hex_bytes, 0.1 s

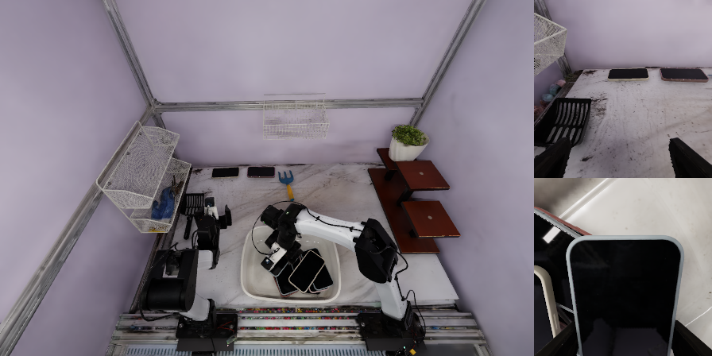R 34 837 348, -13 99 -10, -77 -4 64, 75. L -233 778 523, -10 24 96, 99 6 9, 89. Camera 911, -2 75 66, 100 2 0

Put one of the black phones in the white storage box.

8027FA804800800800A11800800800800800800000
